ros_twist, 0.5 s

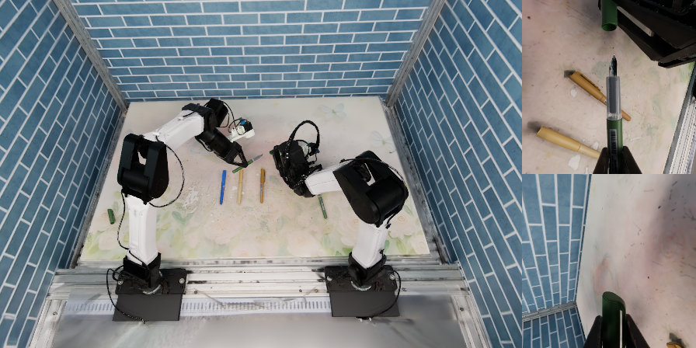R 419 -83 94, 85 26 -45, -39 -25 -89, 16. L 357 36 108, -21 -63 -75, -66 -47 58, 10. Camera -182 -33 898, 53 1 -85, -1 -100 -2

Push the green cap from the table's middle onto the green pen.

right_twist: {linear: {x: 0.001, y: -0.001, z: -0.002}, angular: {x: -0.01, y: 0.01, z: 0.00}}
right_gripper: {position: 0.000}
left_twist: {linear: {x: -0.001, y: -0.002, z: 0.002}, angular: {x: -0.01, y: 0.00, z: -0.01}}
left_gripper: {position: 0.000}
